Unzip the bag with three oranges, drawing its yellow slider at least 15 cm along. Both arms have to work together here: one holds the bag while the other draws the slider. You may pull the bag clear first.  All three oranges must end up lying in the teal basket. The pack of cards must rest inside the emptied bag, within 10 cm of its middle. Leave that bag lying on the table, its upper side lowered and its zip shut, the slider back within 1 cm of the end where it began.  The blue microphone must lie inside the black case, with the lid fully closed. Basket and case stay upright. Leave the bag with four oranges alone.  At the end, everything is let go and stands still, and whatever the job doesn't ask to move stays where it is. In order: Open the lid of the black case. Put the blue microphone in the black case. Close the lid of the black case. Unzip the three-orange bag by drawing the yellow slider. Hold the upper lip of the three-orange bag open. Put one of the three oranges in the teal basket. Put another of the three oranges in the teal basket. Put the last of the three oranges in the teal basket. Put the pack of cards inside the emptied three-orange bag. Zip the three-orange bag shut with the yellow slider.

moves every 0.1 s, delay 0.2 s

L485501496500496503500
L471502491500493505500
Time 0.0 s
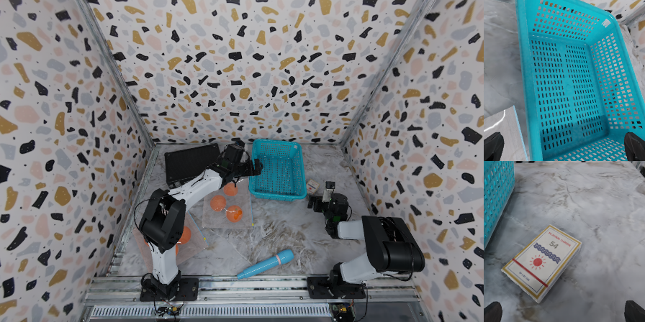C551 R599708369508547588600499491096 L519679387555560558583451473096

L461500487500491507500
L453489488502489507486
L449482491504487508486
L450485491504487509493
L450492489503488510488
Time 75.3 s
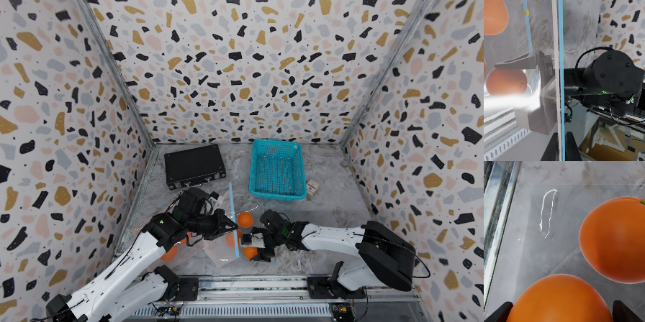C551 R512712308433574493490501600072 L501666312582555512555417507003

R506509497499501497489
R506508497498500497489
R516487498498500497490
R525467499498500497490
R523468498498500497490
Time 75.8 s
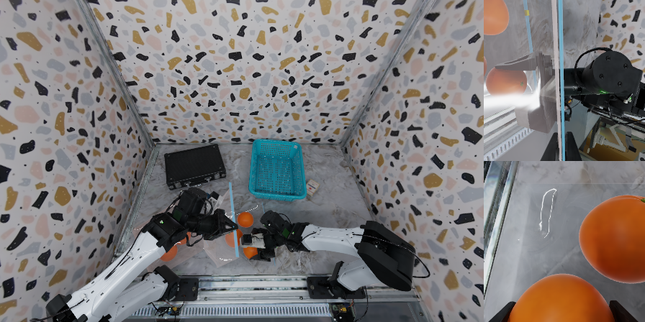C551 R513712308433574494491500600072 L501666312582555512555417506003

R512473499
R502485498499497501490
R500491498499497501490
R496488500500497503490
R495487502501497504490
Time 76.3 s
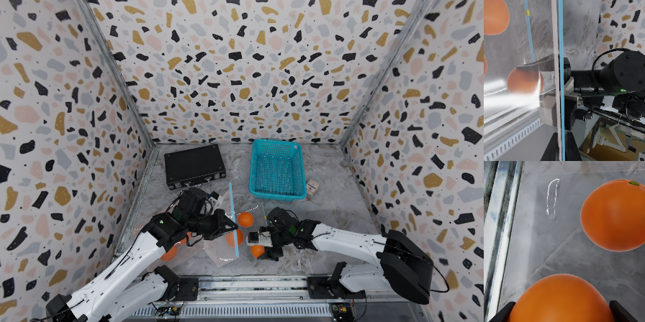C551 R520707307437577493493503600072 L501666312582555512555417506003

R494487503502497504490
R495490502502498504490
R497494501
R499496500
R499498501
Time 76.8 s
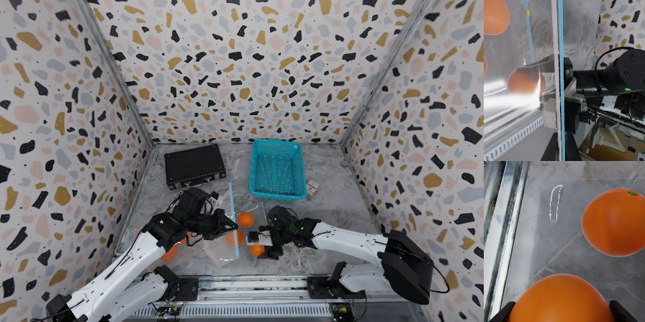C551 R519705307435576492490503599072 L501666313582555512555417506003

hold
hold
hold
R509484516500506502490
R519469530500511505490
R525456543500515506490
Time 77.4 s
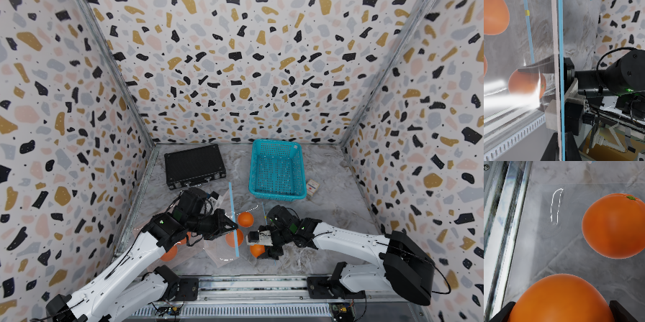C551 R519704308434575492491503600072 L501666313582555512555417506003

R525454544499515506490
R523461543497513504490
R522469542495513503490
R517478538494510502490
R513486534493509501490
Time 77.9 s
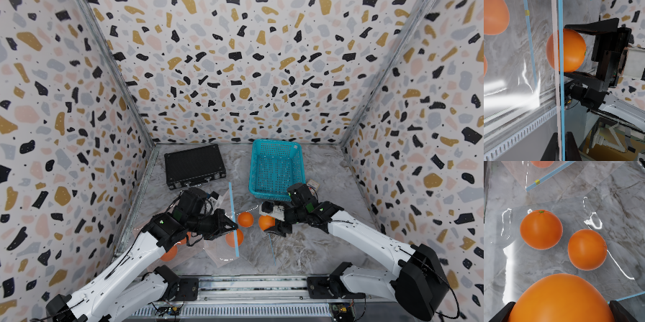C551 R529683331427567513516498599072 L501666313582555512555417506003

R510491531493508501490
R507496519494505501490
R506497523495505501490
R505497528495507501490
R506495538495509501490
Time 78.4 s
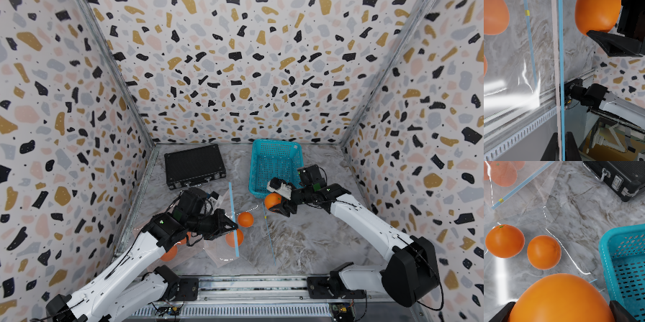C551 R534677344427565520528501596072 L501666313582555512555417506003

R505498528495507501490
R505500528495507501490
R505502531494508501490
R505502540494510501490
R504503530495508501490
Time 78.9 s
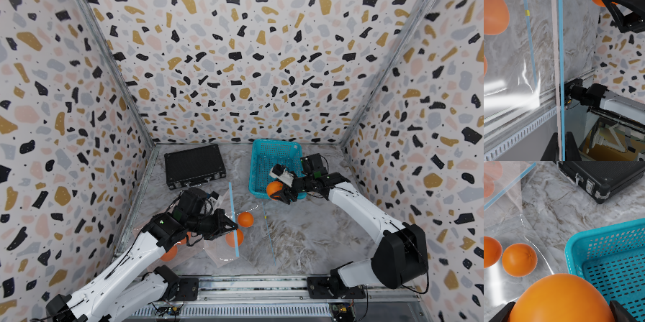C551 R536674358428564527536502593072 L501666313582555512555417506003

R504505530495508501490
R504507534496509501490
R505507545496511501490
R504508535496509500490
R505510536497509499490
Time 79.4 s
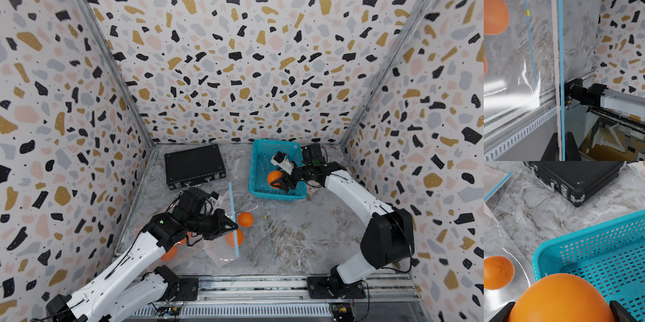C551 R538673372429563531545506589072 L501666313582555512555417506003

R505510539498510499490
R507513547498512499490
R507514538497510499490
R507516537497510498490
R506517540498511498490
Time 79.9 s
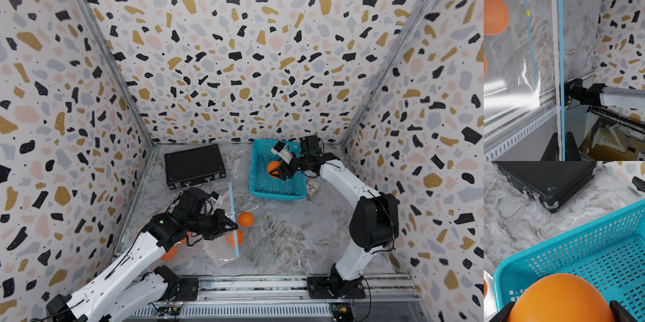C551 R540675386432564537553508584072 L501666313582555512555417506003

R506519547498512498490
R506519536498510498490
R508522536497511498490
R508522538498512498490
R507524546498513498490
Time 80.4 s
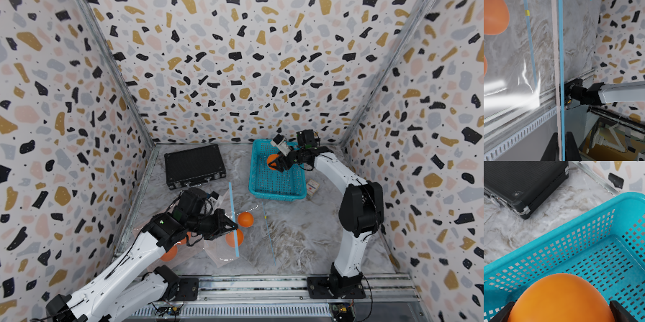C551 R541680399436565542560508579072 L501666313582555512555417506003

R507523536498511498490
R508527535498511497490
R508529536498512496490
R508531543499514496490
R507528532498512497490
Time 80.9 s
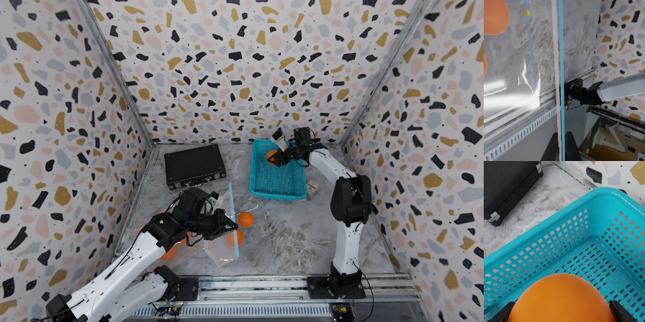C551 R543685412442566547568508573072 L501666313582555512555417506003

R508534528498513496490
R508536529498515495490
R507533530500515495490
R505540524500514495490
R504545516500513495490
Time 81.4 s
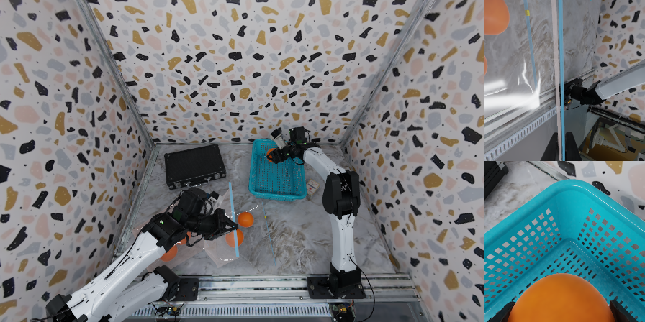C551 R545695423451569554577505563072 L501666313582555512555417506003

R501544511500510496490
R499548505499507497490
R499544503498505498490
R500539502499504498490
R499529502499504499490
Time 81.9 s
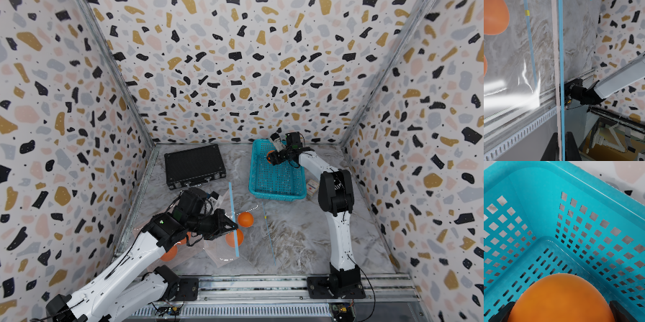C551 R547706426458570558582502557072 L501666313582555512555417506003

R499523501499503499490
R499520501499503499517
R499521500498503499517
R499522499497503498513
R499523498497503498500
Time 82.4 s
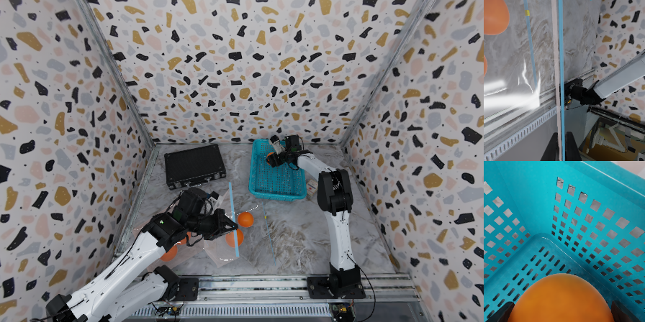C551 R547707427459569560583501556087 L501666313582555512555417506003

R499521497497502498500
R499516497497501499500
R500482499
R500451501
R500449502
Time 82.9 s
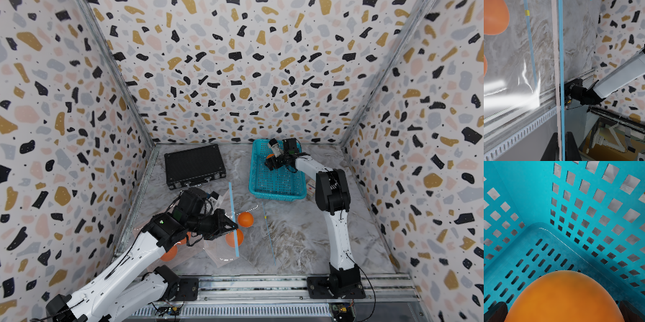C551 R547714426461572557584502554087 L501666313582555512555417506003

R500455502
R501470497
R501476495
R500474498
R500473500504500501500
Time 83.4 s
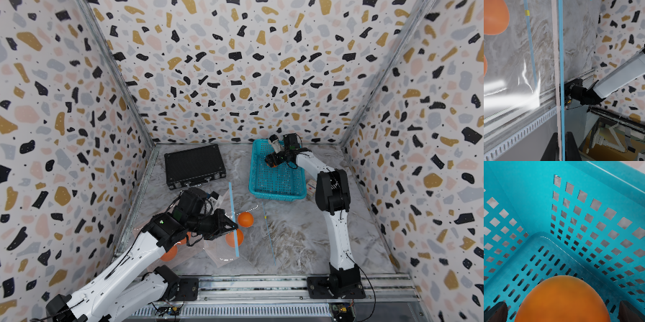C551 R547708427461573556584503554087 L501666313582555512555417506003

R499476503504500501500
R499484503504500501500
R500495502
R500505500
R500507500
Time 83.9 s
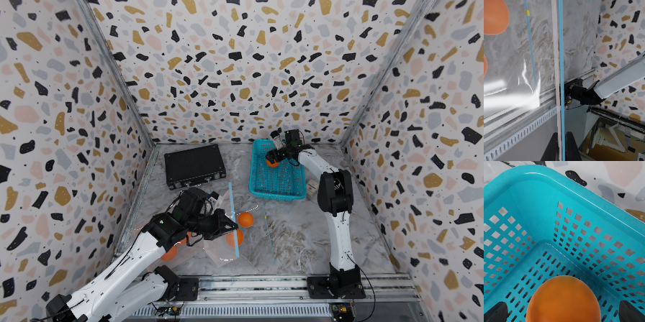C551 R547700427461571559584502554087 L501666313582555512555417506003

R500507500
R500507500
R500506500
R500506499
R500506499
R500505500
R500502500
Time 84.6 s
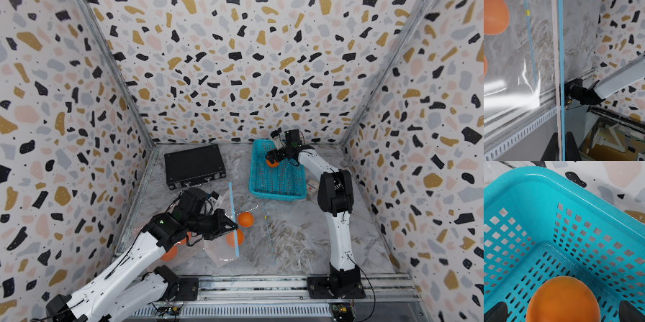C551 R547700427461571559584502554087 L501666313582555512555417506003

R500502500
R500502500
R500502500
R500502500
R500503500
R500502500
R500502500
R500502500
R500502500
R501488482500495497500
R502474465502491495500
R501461448503486494500
R497441443508483495500
R492440448510483496500
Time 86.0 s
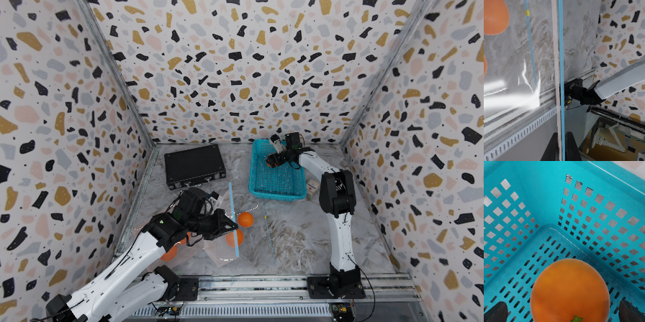C551 R548702418462575554582501557087 L501666313582555512555417506003

R490453451508485496500
R490470453505486496500
R493487466501490497500
R494489465501490497500
R494486462501490497500
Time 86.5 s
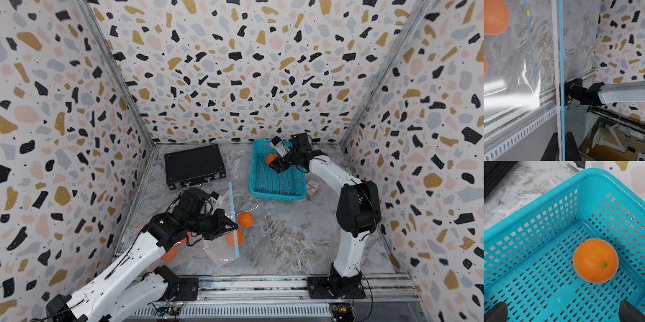C551 R545685401456572554572492569087 L501666313582555512555417506003

R492482452502489497500
R492479464503490498500
R492481464503490498500
R493487462502490498500
R492493451501490497500
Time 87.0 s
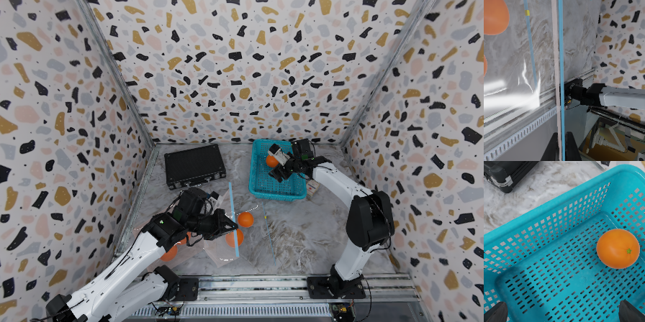C551 R543681389453572552565488575087 L501666313582555512555417506003

R490492448501489497500
R489490449502489497500
R491493451502490497500
R496497466501493497500
R497501466501493497500
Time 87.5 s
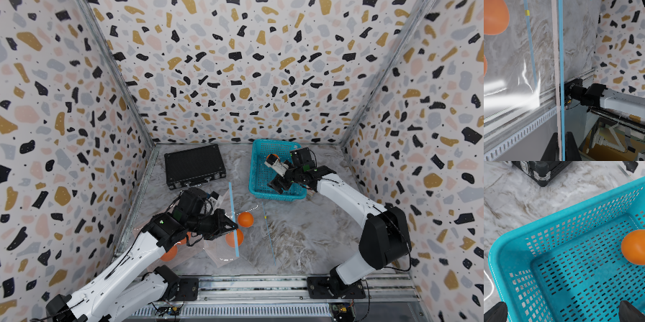C551 R538679371449572546555486582087 L501666313582555512555417506003

R496503464501493497500
R493506455501491497500
R490504454502490498505
R490506457503490498505
R490510459503491498500
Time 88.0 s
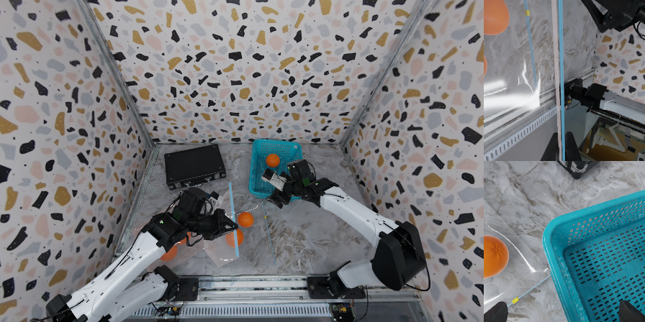C551 R534682355446574540546486588089 L501666313582555512555417506003

R494506474503494499500
R492508478503494500500
R490511479503493501500
R487516474502492500500
R489511480502493501500
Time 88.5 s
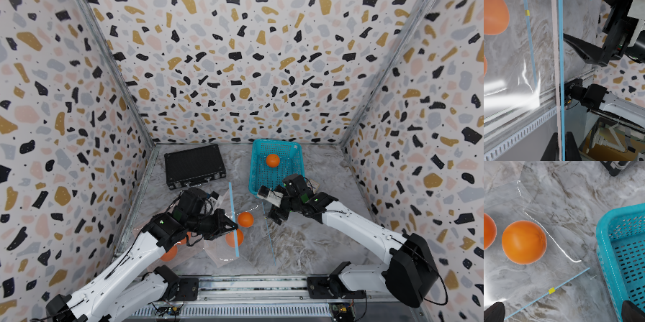C551 R530688342444576534536485592092 L501666313582555512555417506003

R489508492503495502500
R488507501503497503500
R487510502503497503500
R488512501501497502500
R490511500501497501500
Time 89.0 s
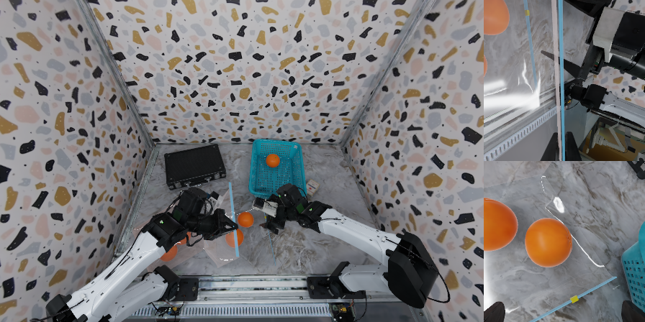C551 R525694337442575530529484595092 L501666313582555512555417506003

R491507501501497501500
R492506500501497502500
R493506500
R493507499500497501500
R493507498500497501500
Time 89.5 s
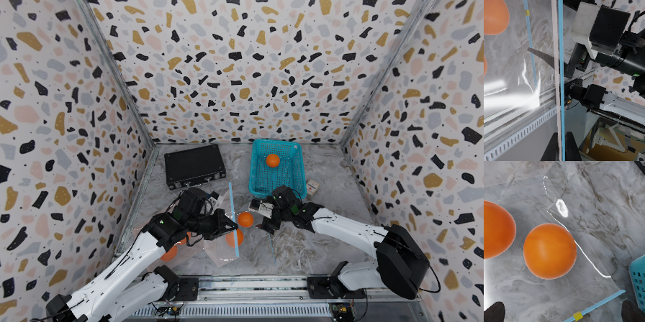C551 R522698338441575530527484595092 L501666313582555512555417506003

R495505497
R497502497
R498501497
R499501496
R499502496
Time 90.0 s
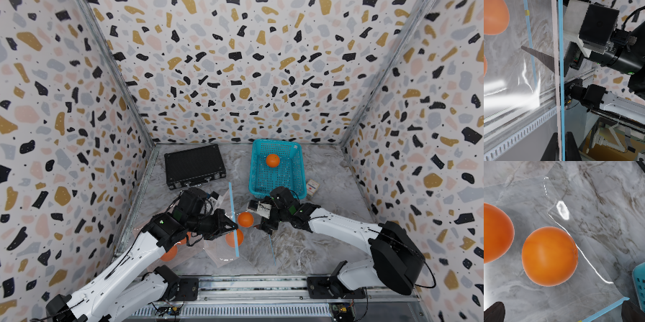C551 R521699338440575529526484595092 L501666313582555512555417506003

R499502496
R499501496
R499500497
hold
hold
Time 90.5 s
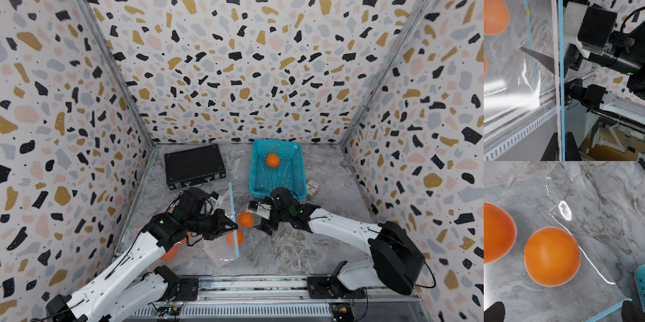C551 R521700337440575528525485595092 L501666313582555512555417506003

hold
hold
R493506501500493500500
R486514502500486500500
R480522504500485500500
R476521507501485501500
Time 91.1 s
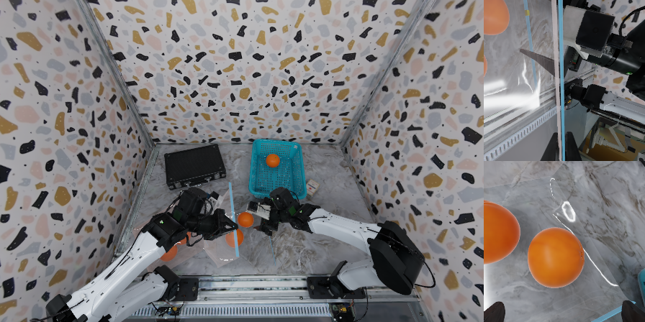C551 R519702336438575524520486597092 L501666313582555512555417506003

R473513511503490503500
R473508513504494504500
R475506512504497504500
R478506510504499503500
R482503510503500503500
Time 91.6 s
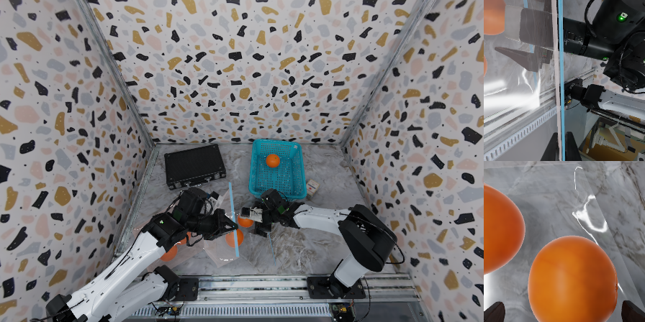C551 R513713337437576515508487599092 L501666313582555512555417506003

R485501511503501503500
R489497511502502502500
R492496510502502502500
R494495509501502501468
R496496508501502501468
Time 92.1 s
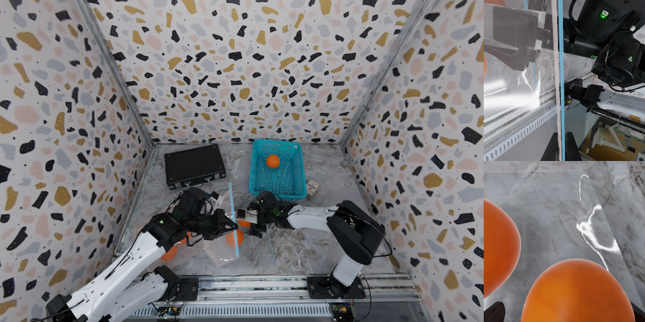C551 R509715338435575515506486599092 L501666313582555512555417506003

R496497507500502500483
R497498507
R497498506
R500500504
R512481499
